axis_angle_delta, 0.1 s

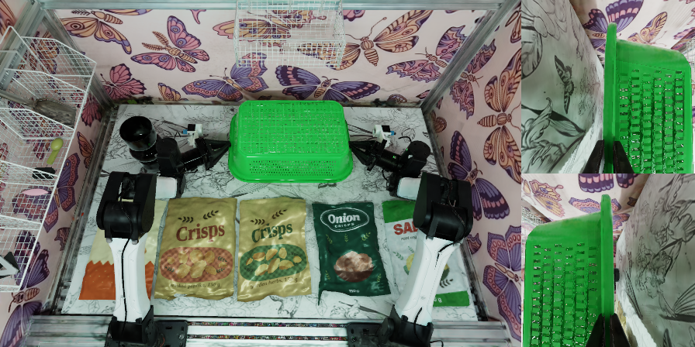R 535 -261 77, 46 89 -1, 1 -1 -100, 6. L 529 129 80, 47 -88 -5, 0 -6 100, 6. Camera 19 14 897, 45 1 -89, 1 -100 0

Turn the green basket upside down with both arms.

right position: -0.5 0.4 -0.4; rotation: 0.42 0.66 0.63 2.4; gripper: 0.3
left position: 0.0 0.0 -1.0; rotation: -0.01 0.72 0.69 2.8; gripper: 0.2
